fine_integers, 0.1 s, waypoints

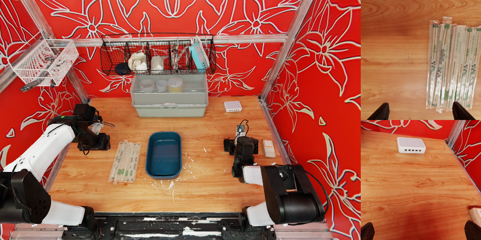R 364 -337 86, 88 -25 -41, -17 -96 22, 97. L 294 305 137, 22 0 -97, 1 -100 0, 72. Camera -119 -67 805, 65 2 -76, 1 -100 -2
36361,-33653,8559,24262,-454,15197,9729,29391,30530,13689,-31184,-175,-3551,7159

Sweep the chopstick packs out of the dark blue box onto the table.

36370,-33656,8576,24256,-457,15203,9728,29387,30573,14093,-31085,-154,-3826,7220
